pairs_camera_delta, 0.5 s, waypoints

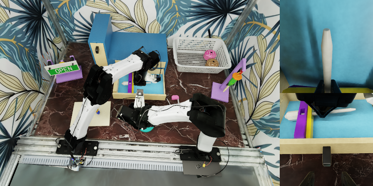R -3 57 864, 1 -40 92, 100 3 1, 36. L -11 -61 951, -14 34 93, -1 94 -35, 7. Camera 848, 2 -52 -86

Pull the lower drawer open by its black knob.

R: position x=+0 y=+0 z=+0 rotation rx=-0.1 ry=+0.1 rz=-0.1 grip=+1 | L: position x=+2 y=-1 z=+7 rotation rx=+1.4 ry=+1.2 rz=-0.7 grip=-7
